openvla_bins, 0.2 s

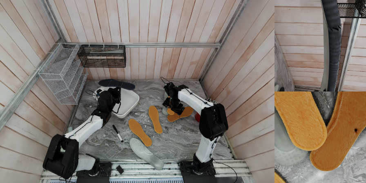R 254 133 908, 13 56 82, 76 47 -44, 93. L -120 -23 821, 26 -65 72, 1 -74 -67, 5. Camera 892, 0 -64 -77

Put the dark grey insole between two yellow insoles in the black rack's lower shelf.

134 129 130 128 134 136 235 118 117 130 127 123 123 0
